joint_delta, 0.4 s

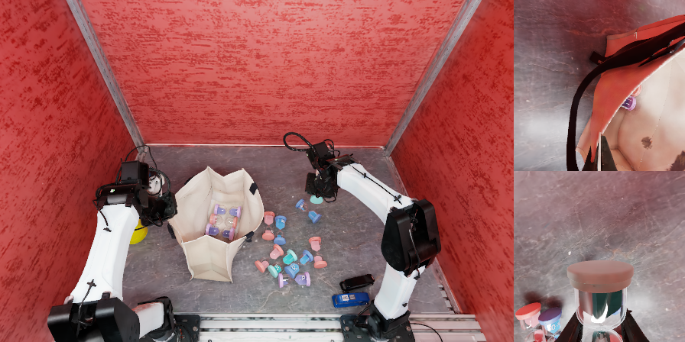R joints 22 107 89 -53 8 32, 408 -170 133, 35 -3 -94, -19 -98 -4, 34. L joints 9 71 67 -63 17 -12, 278 294 206, 41 -24 -88, 20 -92 34, 2. Camera -120 58 888, 63 -2 -77, 0 -100 2

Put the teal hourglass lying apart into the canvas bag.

R545478540456491483496 L500500500500500500498
